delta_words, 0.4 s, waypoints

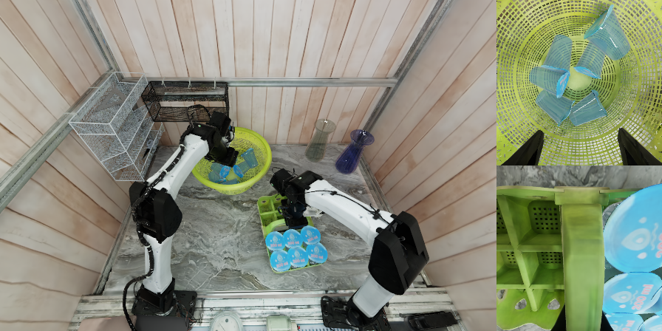R 155 692 300, 4 100 0, 16 -1 -99, 16. L -93 605 527, 15 91 38, 93 1 -37, 72. Camera 799, 0 77 64, 100 0 0

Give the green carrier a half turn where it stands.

R left 4 up 21 near 8 cw 1 tipleft 2 close 16 L right 0 tipaway 0 close 1
